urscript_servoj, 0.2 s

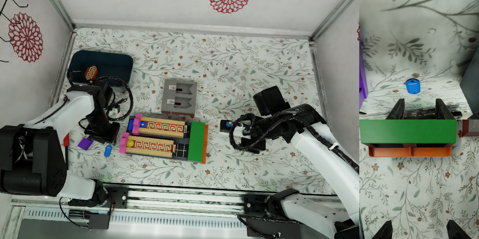R joints 22 78 59 -64 -18 -62, 210 -163 132, 3 33 -94, 100 -7 0, 67. L joints -2 96 54 -67 1 7, 192 294 48, -31 -1 -95, -16 -99 7, 37. Camera 25 37 800, 34 0 -94, 5 -100 2
servoj([0.3830, 1.3555, 1.0300, -1.1247, -0.3136, -1.0741]) # right
rq_move(71) # right
servoj([-0.0378, 1.6670, 0.9468, -1.1739, 0.0238, 0.1197]) # left
rq_move(152) # left

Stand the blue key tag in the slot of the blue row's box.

rq_move(73) # right
servoj([-0.0280, 1.6927, 0.9066, -1.1636, -0.0203, 0.0845]) # left
rq_move(151) # left
